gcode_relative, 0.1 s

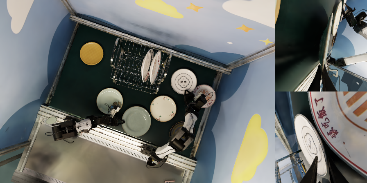R 504 -382 21, 63 35 -69, -59 -36 -72, 26. L 138 -11 58, 20 -86 -47, 18 -43 88, 5. Camera 292 -72 1457, 7 3 -100, 34 -94 0

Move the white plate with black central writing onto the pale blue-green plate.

T1 G91 G1 X-0.3 Y0.0 Z-0.5 A0.0 B0.0 C0.0 S25.7
T2 G91 G1 X-0.4 Y1.7 Z-4.2 A1.1 B0.3 C-0.3 S25.6
